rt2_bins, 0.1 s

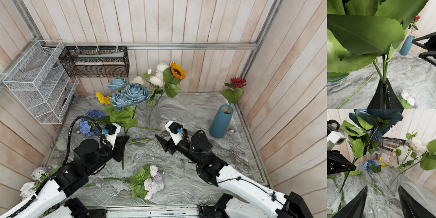R 269 -53 285, 69 72 -8, 72 -68 11, 67. L 252 102 259, 76 -59 -29, -59 -80 9, 6. Camera -117 -42 901, 63 -2 -77, -3 -100 0

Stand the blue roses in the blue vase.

0 127 128 133 130 128 129 63 133 122 131 128 123 128 255
